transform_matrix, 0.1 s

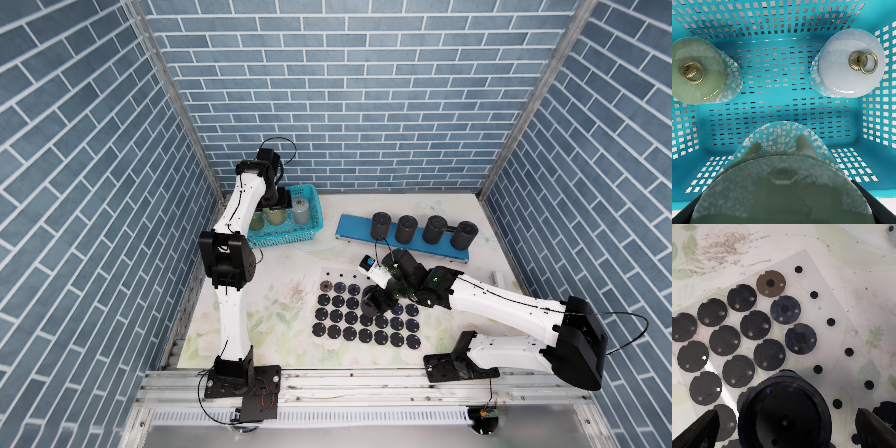R 198 -77 128, 36 47 -81, 79 -62 0, 86. L 493 232 187, 34 3 -94, 7 -100 -1, 78. Camera -154 53 883, 63 -3 -78, -6 -100 -1
right matrix: 0.501 0.787 0.360 0.198 0.635 -0.616 0.465 -0.077 0.588 -0.004 -0.809 0.128; gripper: 0.086
left matrix: 0.939 0.074 0.337 0.493 0.068 -0.997 0.031 0.232 0.338 -0.006 -0.941 0.187; gripper: 0.078

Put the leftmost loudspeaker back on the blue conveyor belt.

right gripper: 0.087
left matrix: 0.933 0.080 0.352 0.509 0.077 -0.997 0.023 0.238 0.353 0.005 -0.936 0.181; gripper: 0.066
